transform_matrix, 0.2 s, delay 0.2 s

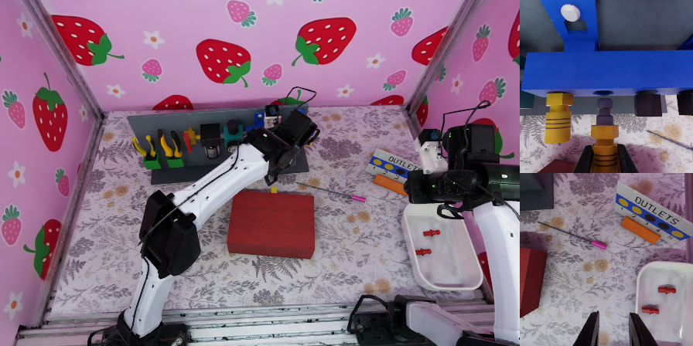R 254 -327 263, 50 0 -87, 0 -100 0, 27. L 422 -19 190, 65 4 -76, 4 -100 -2, 18. Camera -90 42 874, 55 -4 -84, -5 -100 1
right matrix: 0.867 -0.004 0.498 0.254 -0.003 -1.000 -0.003 -0.327 0.498 0.001 -0.867 0.263; gripper: 0.027
left matrix: 0.761 0.040 0.647 0.422 0.016 -0.999 0.042 -0.019 0.648 -0.022 -0.761 0.190; gripper: 0.018

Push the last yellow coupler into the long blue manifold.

right matrix: 0.867 -0.004 0.498 0.254 -0.003 -1.000 -0.004 -0.327 0.498 0.002 -0.867 0.262
left matrix: 0.756 0.045 0.653 0.423 0.018 -0.999 0.048 -0.018 0.654 -0.024 -0.756 0.192; gripper: 0.000
